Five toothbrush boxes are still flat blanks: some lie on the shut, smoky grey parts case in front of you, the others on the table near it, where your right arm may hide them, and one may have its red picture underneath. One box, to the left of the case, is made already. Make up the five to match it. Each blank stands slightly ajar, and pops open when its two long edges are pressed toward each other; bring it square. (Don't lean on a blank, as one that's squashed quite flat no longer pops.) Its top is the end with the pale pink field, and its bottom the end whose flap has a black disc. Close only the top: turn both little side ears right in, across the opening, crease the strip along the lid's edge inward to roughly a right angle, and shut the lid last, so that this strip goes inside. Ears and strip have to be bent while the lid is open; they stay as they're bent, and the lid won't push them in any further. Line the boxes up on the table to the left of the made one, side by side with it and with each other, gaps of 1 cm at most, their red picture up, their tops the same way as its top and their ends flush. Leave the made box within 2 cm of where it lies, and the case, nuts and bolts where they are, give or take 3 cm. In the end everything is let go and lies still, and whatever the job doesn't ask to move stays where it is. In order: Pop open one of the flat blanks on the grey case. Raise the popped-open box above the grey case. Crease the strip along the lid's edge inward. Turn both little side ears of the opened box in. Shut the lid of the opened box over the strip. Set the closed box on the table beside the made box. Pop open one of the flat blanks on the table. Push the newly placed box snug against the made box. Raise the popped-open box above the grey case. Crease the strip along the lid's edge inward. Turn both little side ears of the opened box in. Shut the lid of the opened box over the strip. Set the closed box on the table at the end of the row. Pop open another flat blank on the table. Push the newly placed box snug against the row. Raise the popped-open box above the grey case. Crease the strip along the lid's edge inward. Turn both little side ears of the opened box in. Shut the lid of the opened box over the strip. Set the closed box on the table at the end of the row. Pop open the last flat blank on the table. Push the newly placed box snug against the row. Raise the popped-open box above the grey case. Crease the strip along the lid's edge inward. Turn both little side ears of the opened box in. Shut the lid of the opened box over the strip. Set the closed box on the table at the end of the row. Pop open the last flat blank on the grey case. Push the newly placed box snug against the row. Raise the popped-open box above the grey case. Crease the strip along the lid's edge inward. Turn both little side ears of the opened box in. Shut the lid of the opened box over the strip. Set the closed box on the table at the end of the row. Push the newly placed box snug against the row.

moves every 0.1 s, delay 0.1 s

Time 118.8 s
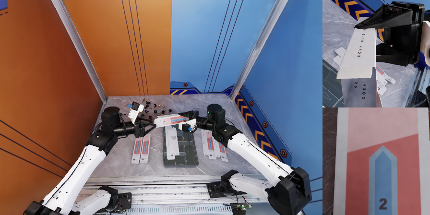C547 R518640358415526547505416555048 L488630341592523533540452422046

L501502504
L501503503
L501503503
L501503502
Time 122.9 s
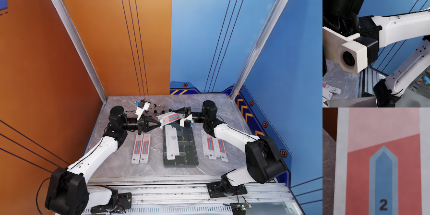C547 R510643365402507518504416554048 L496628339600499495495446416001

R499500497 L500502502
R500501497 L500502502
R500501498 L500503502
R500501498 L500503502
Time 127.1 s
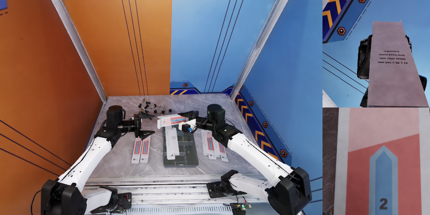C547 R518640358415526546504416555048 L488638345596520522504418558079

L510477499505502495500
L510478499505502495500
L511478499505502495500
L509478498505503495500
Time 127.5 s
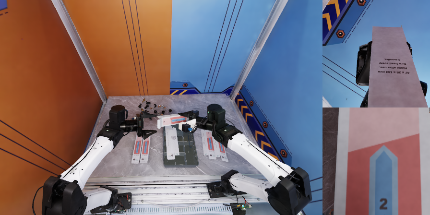C547 R518640358415526547504416554048 L491638347595520523503418558079

L506477496505503495500
L505476495505504495500
L504475495505503495500
L504475495505503495500
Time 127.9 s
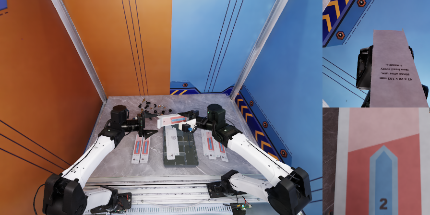C547 R517640358415525547505416554048 L492639347595520523503418558079

L503475495505503495500
L503476495505503495500
L503478494505503496500
L502482494504503497500
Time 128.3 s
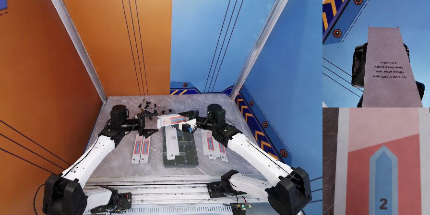C547 R517640358415525546505416554048 L492636347596518523502418557079

L500489495503502498500
L499495497
hold
L499503501
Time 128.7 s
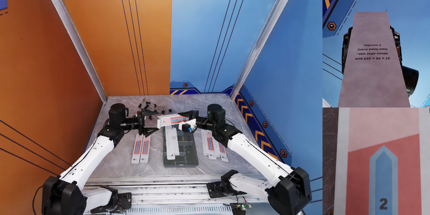C547 R517640358415525546505416554048 L493632346597514521501416554079

L499503501
L499503501
L499503501
L500503501
L500503500
L500503500
L499503501
L500503501
L500503500
L500503500
L500503501
L500503500
L500503500
L500504498
L501504496
L501502497
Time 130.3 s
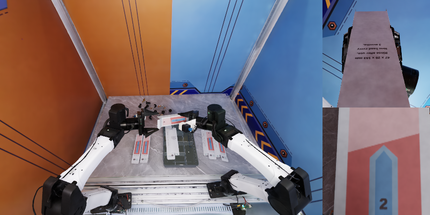C547 R517640358415525546505416555048 L493633346597515521501416554079

L501498498
L501496499
L501496499
L501496499
L501496499
L501496499
L501496499
L500496499
L500496500
L500497500
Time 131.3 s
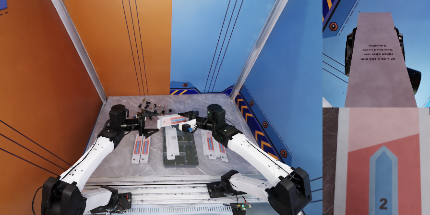C547 R517640358415525546505416555048 L493633345597515521501416554079

L500497500
L500497500
L500497500
L500498500
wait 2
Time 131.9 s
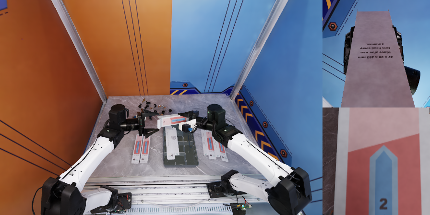C547 R517640358415525546505416555048 L493633345597515521501416554079

hold
L501500500500500500460
L501500499500500500460
L501500500500500500465
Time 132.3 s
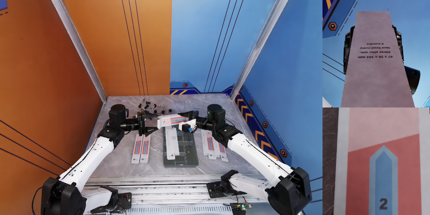C547 R517640358415525546505416555048 L493633345597515521501416554051

L501499500500500500485
L502499501500500500492
L503499502
L506500503
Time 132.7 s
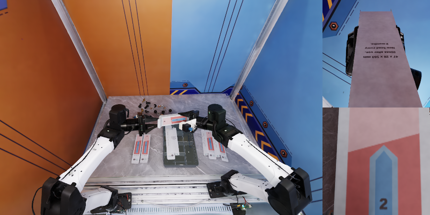C547 R518640358415525547506416555048 L493633345597516521502416555027

L509501504
L511501505
L513502507
L511502507
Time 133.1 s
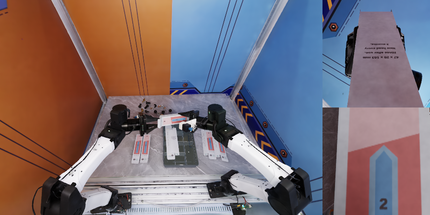C547 R518640358415525547506416555048 L495633345596516522501417555027

R498500499 L508501505
R497499498 L499499500
R497499497 L491496496
R497499497 L485495493
R497499498 L482494490502502499500
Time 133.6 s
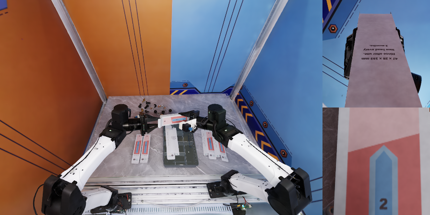C547 R518640358416526547505416555048 L495633345596516522501417555027

R501499502 L482497491
R503499504 L488502493
R503499505 L491507494497502501500
R503499504 L491508494497501502500
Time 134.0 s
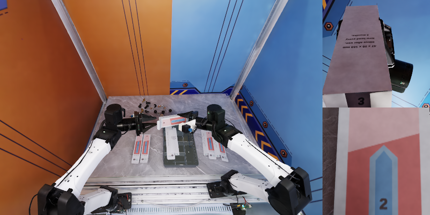C547 R517640357414526545504417555048 L490629344596514523500415552027

R502499503 L490506494497499502500
R502499503 L490504493498499502500
R502499503 L490504493498498502500
R502499503 L490505496498498503500
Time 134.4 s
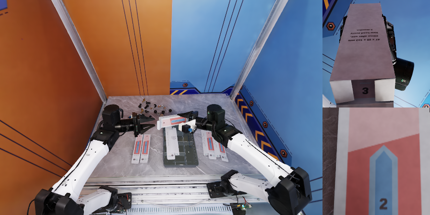C547 R517640357414526545504417555048 L488629342596515524500415553027

R501499503 L493507498498499502500
R501499502 L495507500
L497507501
L497506501
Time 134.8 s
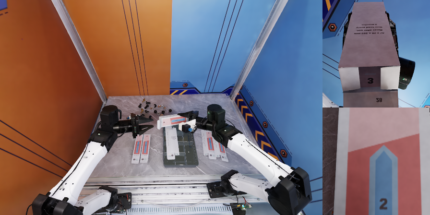C547 R517640357415526546504416555048 L487629341596516525501415553027

L497505501
L497506502
L497505501
L499504500
L500504500
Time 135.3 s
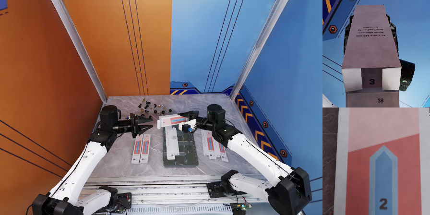C547 R517640357415525546504416554048 L486629341595517526501415553027

L501503500
L500503500
L500503500
L500503501
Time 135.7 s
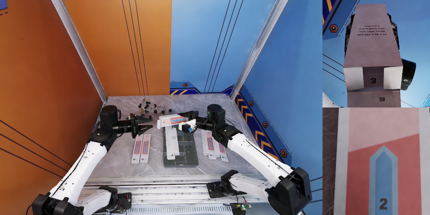C547 R517640357415525546504416554048 L486629341595517525501415553027

L500503501
L500503501
L500502501
L500502500
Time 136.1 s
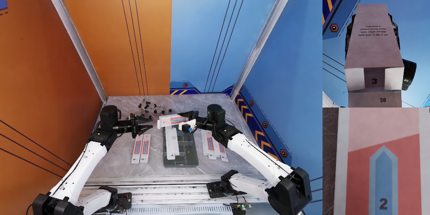C547 R517640357415525546504416554048 L486630341595517525501416554027

hold
hold
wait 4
L498496493500496502500
L496491486500493504500
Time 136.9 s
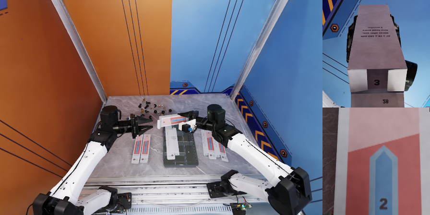C547 R517640357415525546504416555048 L486630341595517525501416554027

L502486478501491506500
L508482474501490506500
L520484479501490506500
L524486489501488506500
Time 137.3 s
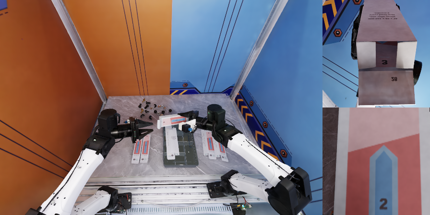C547 R517640357415525546504416555048 L488628334593522530503416554027

L527492503500487505500
L527495513500486504500
L519497521501487502500
L512496524502489500500
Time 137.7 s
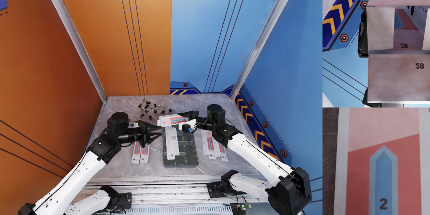C547 R517640357415525546504416555048 L498629330590529533507417556027

L498492524504493498500
L489490523505496496500
R498499498 L484492522505500495500
R498499497 L483494520505503494500
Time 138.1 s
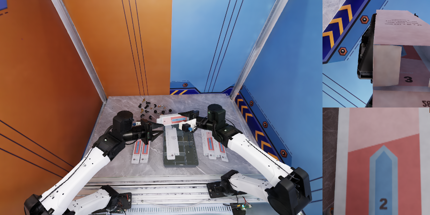C547 R518640358416526547505416555048 L497632337587531539504418557027

R498499498 L490499515505506495500
R498499498 L495501513504508495500
R499499498 L502501511504507496500
R499499498 L505500510504505497500
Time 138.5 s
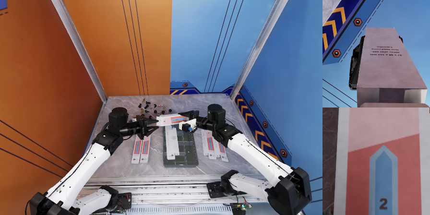C547 R518640358416526547505416555048 L493633343589527537501418557027

R499499498 L510499508505504498500
L512497507505502498500
L512496506505501498500
L511496505504501499500
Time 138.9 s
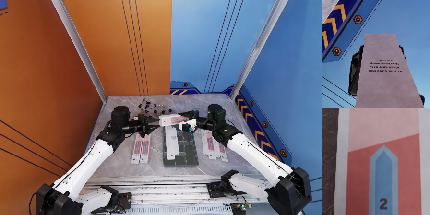C547 R518640358415525547505417555048 L494635346590526535502418557027

L508494503504500499500
L507494503503500499500
R498499499 L500491498503500499500
R498499498 L493489495503500499500
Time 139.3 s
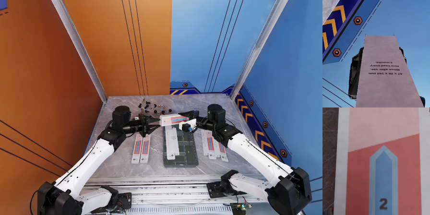C547 R518640358416526547505417555048 L495636346590526535502417556027

R492505499498503500490 L480490493501498503500
R486510499496507500490 L469491491499496507500
R481519502492515499490 L461494495498492513500
R481528509489521498490 L461494497497491517500
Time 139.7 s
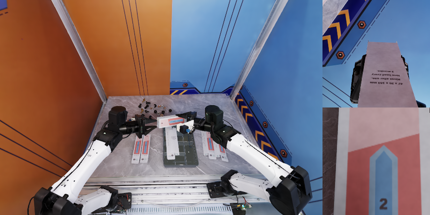C547 R513640355415526545504417555048 L489636346588530537503419559027

R482535514487527498490 L462500500497490521500
R485537519487530498490 L462507501495490523500
R486536520487532498490 L465515505495490525500
R486531521488533499490 L465521509494490526500
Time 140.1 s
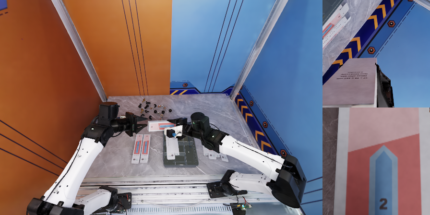C547 R502649352422534552509423563048 L477634347577545545511421561027

R485525521489534500490 L469524510495490527500
R483516521491533501490 L470523512497491527500
R481510520492533502490 L472521511499491528500
R483511519492533502490 L474519511501492528500
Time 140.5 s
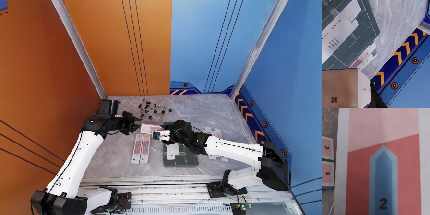C547 R491659353435544562519431570048 L469642351560565548523429567027

R494511517494527501490 L480511508502494521500
R498512517495525500490 L482508506503495519500
R500511516495523499490 L483505506504496517500
R495509515496521499490 L485504506504496517500
